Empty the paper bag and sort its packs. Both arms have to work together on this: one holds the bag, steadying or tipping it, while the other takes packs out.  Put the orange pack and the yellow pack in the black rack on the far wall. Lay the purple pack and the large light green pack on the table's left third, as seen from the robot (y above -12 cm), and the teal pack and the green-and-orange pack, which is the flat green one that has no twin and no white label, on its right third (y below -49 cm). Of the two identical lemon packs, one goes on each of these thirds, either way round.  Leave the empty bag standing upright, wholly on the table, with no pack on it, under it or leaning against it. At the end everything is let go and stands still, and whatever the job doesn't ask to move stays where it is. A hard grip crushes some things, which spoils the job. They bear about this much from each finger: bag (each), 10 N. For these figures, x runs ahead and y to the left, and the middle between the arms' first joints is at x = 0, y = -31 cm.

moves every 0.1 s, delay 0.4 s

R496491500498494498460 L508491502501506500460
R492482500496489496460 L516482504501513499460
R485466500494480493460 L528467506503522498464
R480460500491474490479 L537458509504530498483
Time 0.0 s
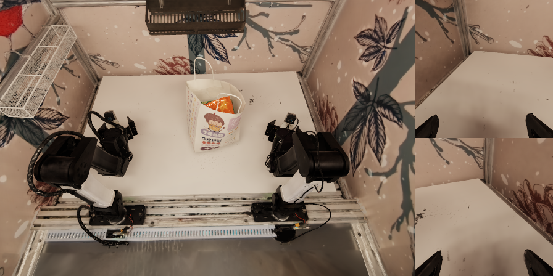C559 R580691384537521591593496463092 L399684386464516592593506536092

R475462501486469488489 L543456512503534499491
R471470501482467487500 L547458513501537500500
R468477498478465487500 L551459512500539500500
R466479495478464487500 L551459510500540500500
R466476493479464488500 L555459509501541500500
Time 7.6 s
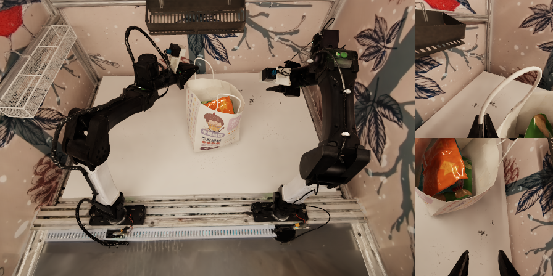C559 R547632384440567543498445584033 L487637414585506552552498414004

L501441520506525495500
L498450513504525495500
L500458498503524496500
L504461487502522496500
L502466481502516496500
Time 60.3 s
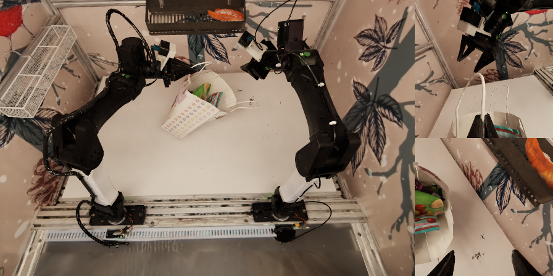C559 R531627407446553566553460575064 L485622393600503505504523403005

R493527485465536521500
R495527487465537520500
R496526488466538519500
R495528487465538518500
R493530487465537518500
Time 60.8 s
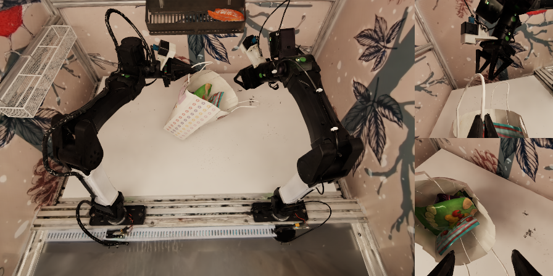C559 R525637395447565555580517558064 L485621392600503505504524403005

R492531488465537518500
R490534499474529513500
R489536510483521508500
R490532518492513503500
R492527524498509501500
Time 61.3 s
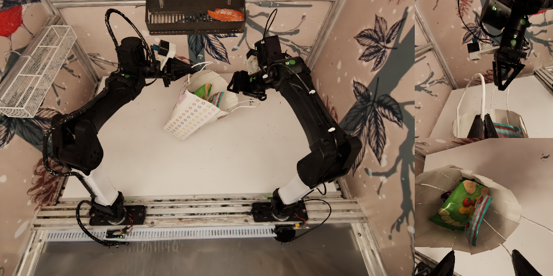C559 R521645386451576544586551508064 L485621392600503505504524403005

R495518525502506500500
R498512522503504500500
R499508520503503499500
R500508518503503499500
R500509518503503499500
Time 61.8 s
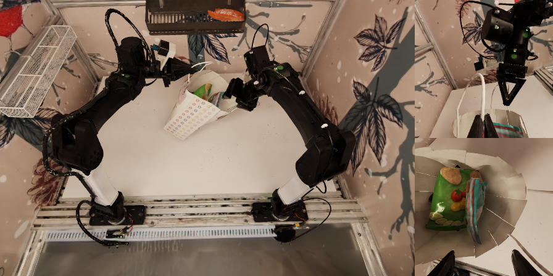C559 R517653384453580537582555486064 L485621392600503505504524403005

R500508518503503499500
R501508515502502498500
R501506510
R502502506
R502498502
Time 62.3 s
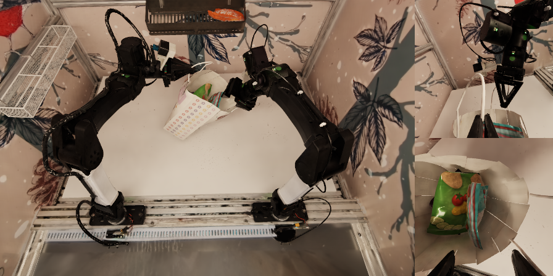C559 R517654386453579539581556485064 L485621392600503505504524403005

hold
hold
hold
R493506503500500500480
R486512507500500500480
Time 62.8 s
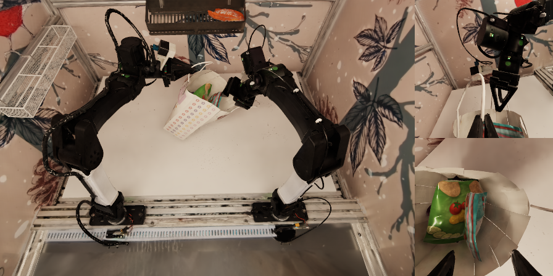C559 R516656389454579541582555485064 L485621392600503505504524403005

R478521513500500500490
R471529516
R473530517
R476527518
R483519516
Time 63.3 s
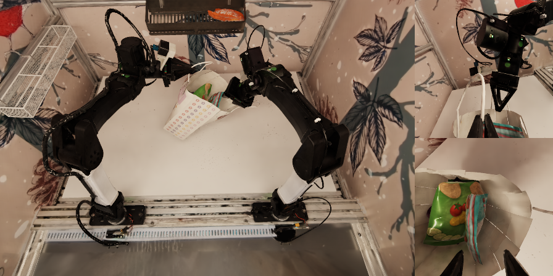C559 R515657391455579542582555485045 L485621392600503505504524403005

R486514513
R490509509
R492509505
R494510503
R495510501
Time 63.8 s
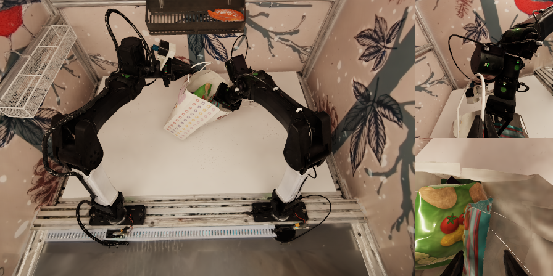C559 R506668396455580540582555485045 L485621392600503505504524403005

R496510500
R496510499
R496510499
R497509498
R498509497497500499500
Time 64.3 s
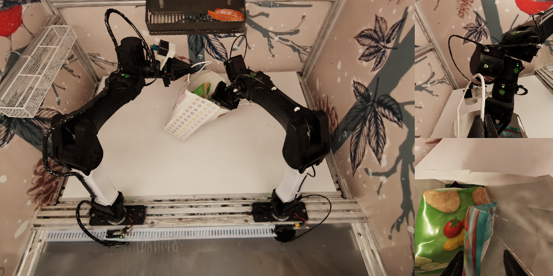C559 R505669398454578542582556486045 L485621393600503505505524403005

R499509496497500499500
R500509495497500499500
R501508495497500499500
R502508495496500498500
R502508495496500498500
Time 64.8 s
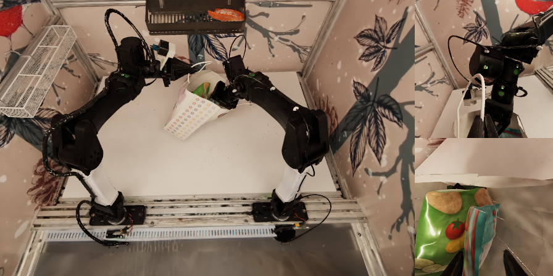C559 R504669399453577543581557486045 L485621393600503505505524403005

R502508495496500498500
R502508495496499498495
R502508495496499498495
R503508494496500498494
R504508494496500498494
R504509494496500498494
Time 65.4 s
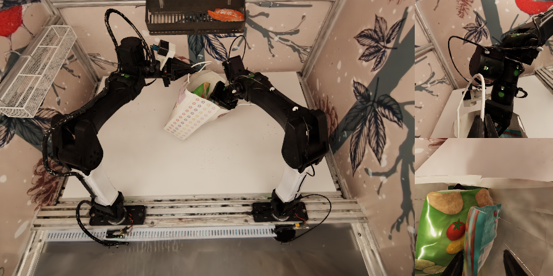C559 R503669399453576544581558486044 L485621393600503505504524403005

R505509494495500497494
R505510493495500497494
R506510493495500497494
R506511493495500497494
R506511493495500497494
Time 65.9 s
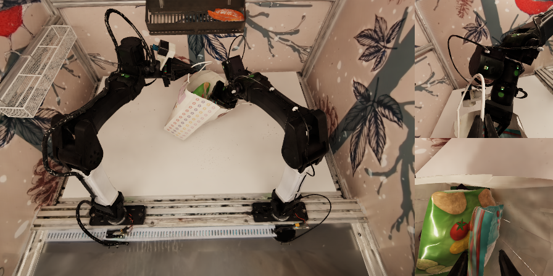C559 R503668399452576545580558487034 L485621393600503505504524403005

R507511492494500496494
R507511492494500496494
R507512492494500496494
R507512492494500496494
R507511492494500496494
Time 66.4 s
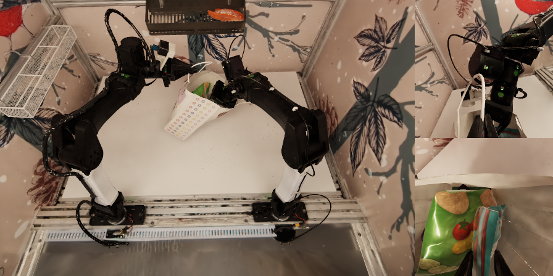C559 R502668400451575545580559488023 L485621393600503505504524403005

R507511493495500497494
R507510493495500497495
R506509494495500497500
R505509494495500497500
R505508494496500497500
